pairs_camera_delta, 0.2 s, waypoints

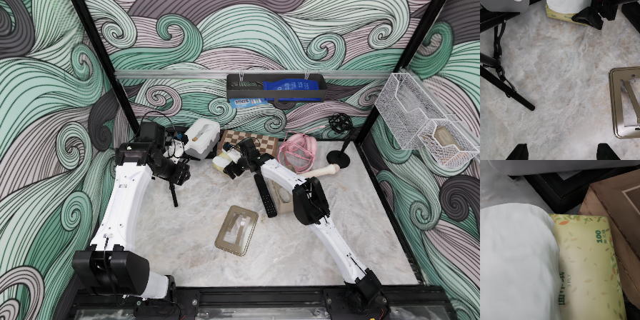R -39 21 1088, -55 6 84, 61 -65 45, 93. L -197 45 761, 20 23 95, 91 30 -27, 52. Camera 878, 0 -65 -76

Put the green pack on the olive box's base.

R: position x=-2 y=-4 z=-1 rotation rx=-2.5 ry=-3.0 rz=+2.6 grip=-1 | L: position x=+0 y=+0 z=+0 rotation rx=+0.0 ry=-0.1 rz=+0.0 grip=-1
